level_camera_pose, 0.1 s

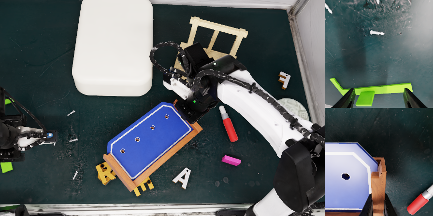R 120 748 293, -17 99 -2, 73 13 67, 15. L -332 785 219, -3 98 17, 5 18 -98, 71. Camera 860, 6 92 38, 100 -7 0
R530687323483599498573513567015 L417696305497598517505518402071

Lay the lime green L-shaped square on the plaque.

R527687325482598505582512556000 L408695311487597519512520403072
